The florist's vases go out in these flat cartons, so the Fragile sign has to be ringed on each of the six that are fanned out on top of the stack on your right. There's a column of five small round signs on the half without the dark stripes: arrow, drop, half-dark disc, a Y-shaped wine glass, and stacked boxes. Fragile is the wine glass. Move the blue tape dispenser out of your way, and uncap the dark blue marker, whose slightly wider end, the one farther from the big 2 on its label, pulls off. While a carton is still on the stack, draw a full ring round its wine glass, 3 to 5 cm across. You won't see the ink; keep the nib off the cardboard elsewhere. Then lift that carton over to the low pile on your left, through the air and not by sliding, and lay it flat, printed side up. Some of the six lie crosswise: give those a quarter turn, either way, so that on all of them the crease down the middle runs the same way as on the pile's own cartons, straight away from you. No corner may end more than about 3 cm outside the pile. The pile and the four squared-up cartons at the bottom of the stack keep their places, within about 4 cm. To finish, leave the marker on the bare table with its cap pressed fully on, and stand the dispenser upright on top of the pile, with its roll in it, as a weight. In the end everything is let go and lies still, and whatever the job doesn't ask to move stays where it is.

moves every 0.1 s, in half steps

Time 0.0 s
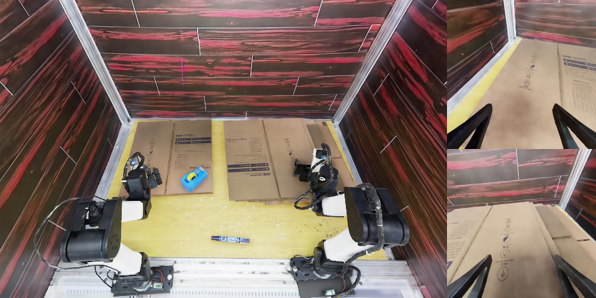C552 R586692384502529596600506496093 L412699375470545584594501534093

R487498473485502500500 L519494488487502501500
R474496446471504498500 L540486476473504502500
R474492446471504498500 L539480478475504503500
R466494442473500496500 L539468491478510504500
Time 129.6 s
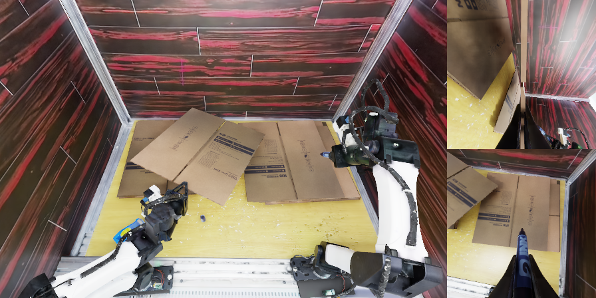C552 R587647358491582556599500515018 L463675348521518596509402517005

L432468545511444489495
L453456538514460488495
L458444536520464486495
L459434533523466482495
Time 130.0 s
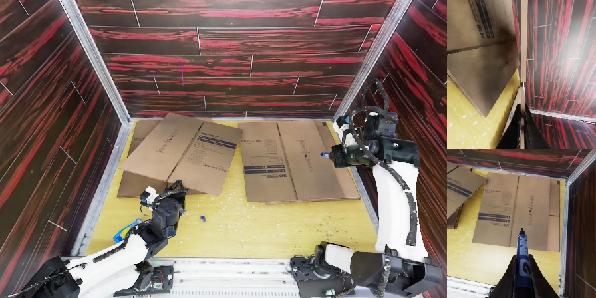C552 R587647358491582556599500515018 L456678353503522597510403522005

L459438533522466485495
L464444527520470486495
L467446520518472486495
L470448516518474486495
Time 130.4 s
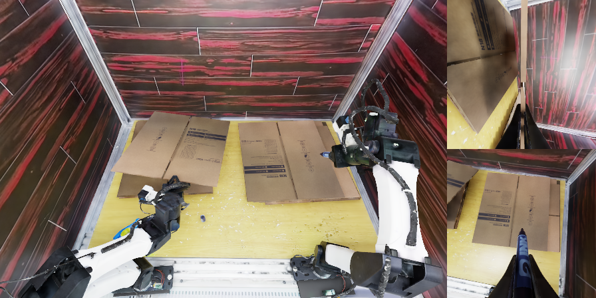C552 R587647358491582556599500515018 L453677357491521597507403522005

L470450512518474486495
L470456510517474489495
L467458509515474490495
L471456509515476490495
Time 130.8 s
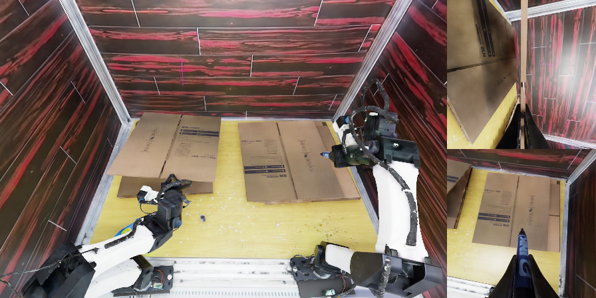C552 R587647358491582556599500515018 L450676358482520596506402521005

L477456507517482489495
L483462505515486490495
L486466503513490490495
L488464503513490490495
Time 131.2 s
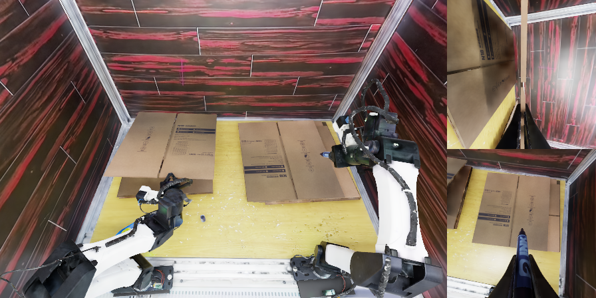C552 R587647358491582556599500515018 L449675358479519596504402521005

L489464504513492490495
L491466504513492490495
L493472503510496494495
L497480499507498495495
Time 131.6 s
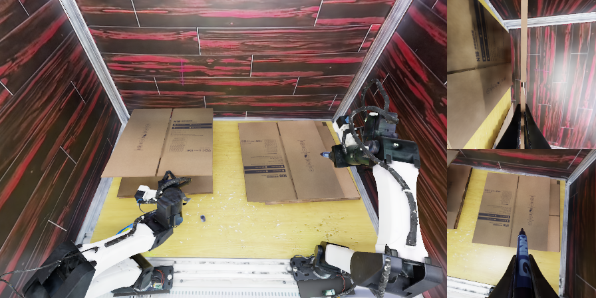C552 R587647358491582556599500515018 L447672358476515596500401516005

L500488500
hold
L503504501
L502506499
